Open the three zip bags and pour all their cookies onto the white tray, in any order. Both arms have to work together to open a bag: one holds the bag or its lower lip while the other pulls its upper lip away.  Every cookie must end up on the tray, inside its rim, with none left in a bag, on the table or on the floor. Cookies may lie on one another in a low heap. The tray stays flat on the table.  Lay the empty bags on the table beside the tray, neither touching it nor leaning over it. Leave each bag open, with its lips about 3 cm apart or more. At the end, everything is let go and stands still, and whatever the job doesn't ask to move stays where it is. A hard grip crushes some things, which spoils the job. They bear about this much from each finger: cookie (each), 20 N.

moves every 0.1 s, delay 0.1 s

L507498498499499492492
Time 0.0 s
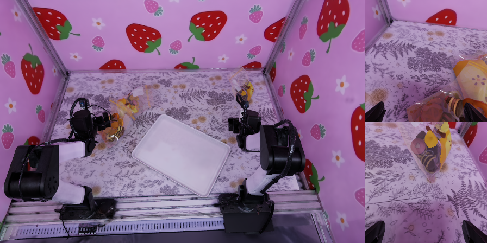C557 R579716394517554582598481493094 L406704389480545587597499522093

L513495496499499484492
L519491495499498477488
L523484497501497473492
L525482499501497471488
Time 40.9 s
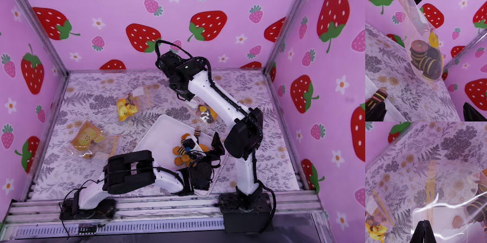C557 R509670397510583555580526446002 L528689355513499599576436489091

hold
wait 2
L503500515
L506500529
L507501533
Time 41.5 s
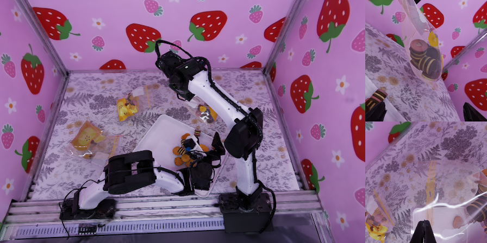C557 R509670397510583555580526446002 L529689356513498599575435489091

L506503541
L507504541
L510504537
L510504535499503501500
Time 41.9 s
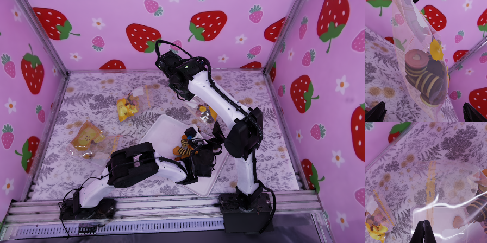C557 R508670397510583555580526446002 L530688370510498599575435491091

L509504529499503501500
L508505525499503501500
L506505516499503501500
L504505509
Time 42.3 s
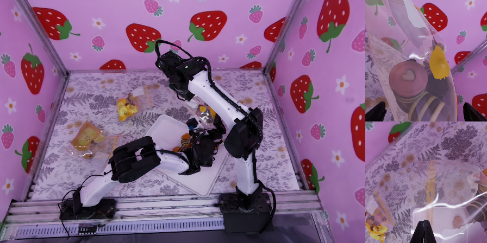C557 R508670397510583555580526446002 L531688378511498599575435490091

L502504504
L502503503
L501503503499501500460
L501503503499501500460
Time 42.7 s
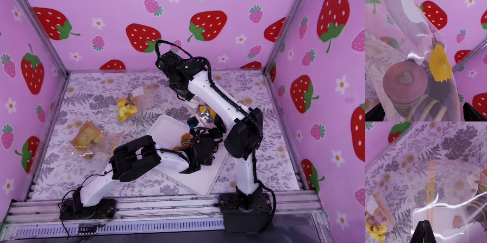C557 R508670396510583555580526446002 L532689378512498599576436490085

L500502503499501499460
L500501503499501499460
L500501503500501499460
R504494499502501505499 L500501502
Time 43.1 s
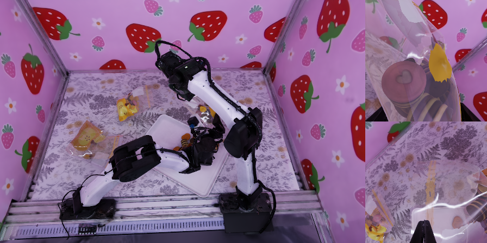C557 R509671397510583554580526446002 L532689379513499599576436490078

R508490499504502509499
R509487497505502512499
R509481496506502514499 L499497501
R507478496506502514499 L496494501501498496490
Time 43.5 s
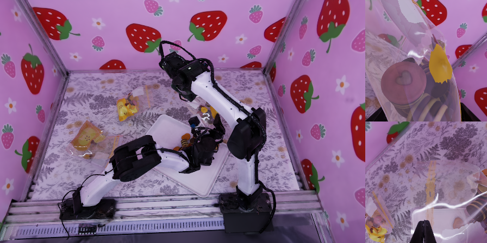C557 R511672397508583555578529445002 L533691379515500599578439488078

R504479496505501512499 L495493501500497494490
R503479496505502512499 L495493501500497493490
R504478496506502513499 L494493501500497492490
R506476496506502515499 L495493502500497493490
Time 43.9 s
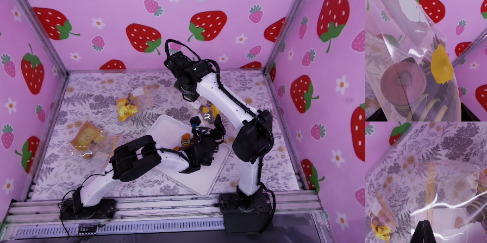C557 R512670397504582557576535445002 L534691379516500599579440487078

R506476496506503515499 L495493501500497494490
R505481497504503512499 L496494501501497497490
R503488496502502508499 L498497500
R504496495500501504499 L501500498501500507490
